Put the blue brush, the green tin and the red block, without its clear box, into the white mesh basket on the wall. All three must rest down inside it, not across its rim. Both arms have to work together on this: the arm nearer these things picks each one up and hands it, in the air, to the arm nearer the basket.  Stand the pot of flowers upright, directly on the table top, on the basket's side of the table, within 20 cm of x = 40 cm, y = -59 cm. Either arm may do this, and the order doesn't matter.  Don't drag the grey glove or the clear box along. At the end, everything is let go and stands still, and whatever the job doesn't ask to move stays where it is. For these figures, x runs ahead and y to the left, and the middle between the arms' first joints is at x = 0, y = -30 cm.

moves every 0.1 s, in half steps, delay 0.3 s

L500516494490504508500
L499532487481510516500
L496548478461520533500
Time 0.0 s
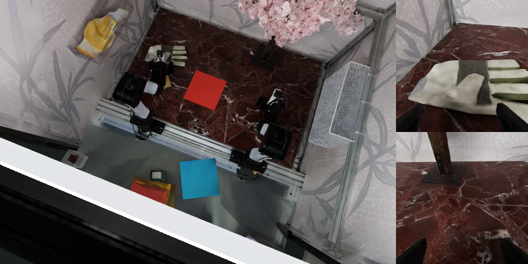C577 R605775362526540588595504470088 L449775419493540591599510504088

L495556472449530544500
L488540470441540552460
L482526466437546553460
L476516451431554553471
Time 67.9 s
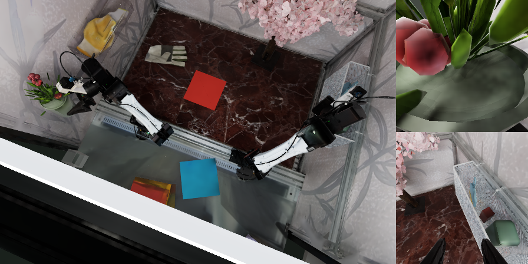C577 R628680317557554562573501432042 L375684317417502444444497583078

hold
hold
L501498504497502499490
L503494507497504499490
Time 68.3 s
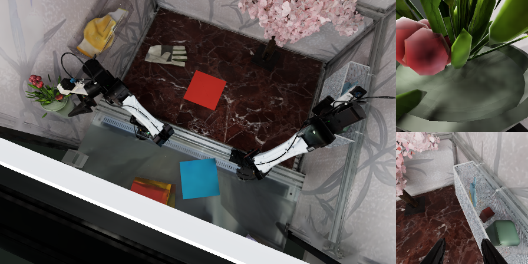C577 R628680317557554562573501432042 L376683315417502444444496583078

L507478534496520500490
L508462557496534501490
L514446594499558503490
L517440618498570501490
L530444645494586500490
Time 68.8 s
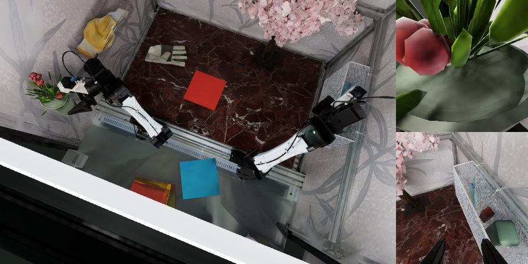C577 R628680317557554562573501432042 L377682317416502447447496584078

L540456659489590500490
L562470667485596500490
L583474669483598500490
L612484666482600503490
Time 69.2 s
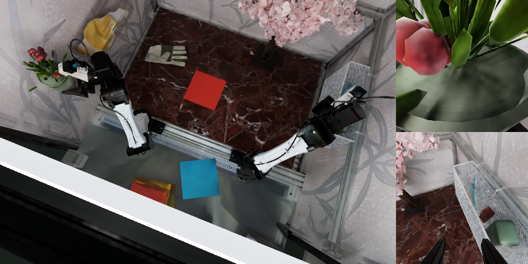C577 R628680317557554562573501432042 L381670338400499493493489599078

L632496663483600505490
L655510647483596507490
L669516633487594505490
L682524610489588504490
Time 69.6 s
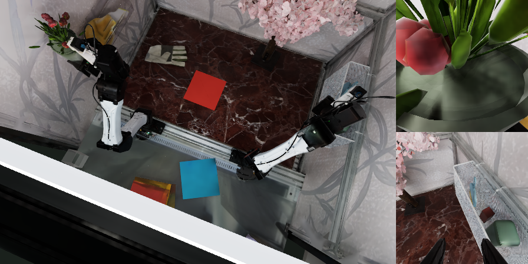C577 R628680317557554562573501432042 L395664364411499546546492588078

L690528594494584500490
L698538574497578497490
L702550564497576493490
L705560550496570491490
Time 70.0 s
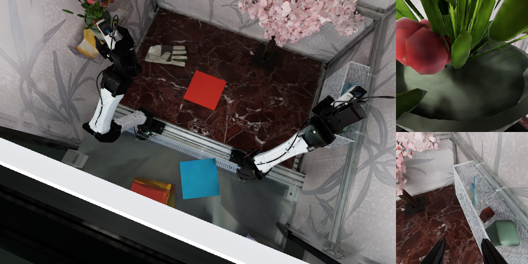C577 R628680317557554562573501432042 L417665382440502580580499560078

L705564539497568488490
L705570524497566488490
L704574514497564488490
L696570499500562483490
